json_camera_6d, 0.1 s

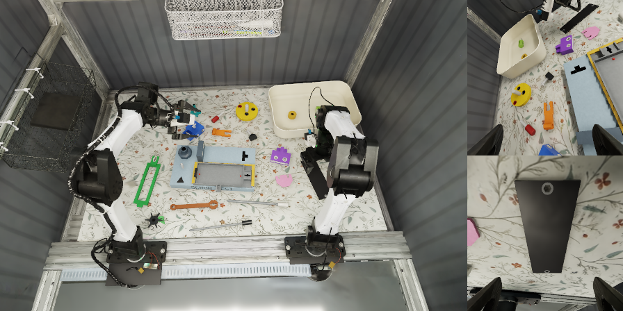R 321 43 992, 9 70 71, 96 -26 13, 93. L -135 -114 943, 88 10 46, -12 99 2, 84. Camera 959, -3 -50 -86
{"right": {"position": [0.321, 0.043, 0.992], "rotation": [-0.272, -0.670, 0.691, 0.958, -0.259, 0.126], "gripper": 0.093}, "left": {"position": [-0.135, -0.114, 0.943], "rotation": [0.454, 0.070, -0.888, -0.124, 0.992, 0.015], "gripper": 0.084}}

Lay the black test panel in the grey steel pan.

{"right": {"position": [0.321, 0.043, 0.992], "rotation": [-0.274, -0.668, 0.692, 0.957, -0.260, 0.128], "gripper": 0.093}, "left": {"position": [-0.135, -0.120, 0.949], "rotation": [0.440, 0.065, -0.896, -0.121, 0.993, 0.012], "gripper": 0.084}}
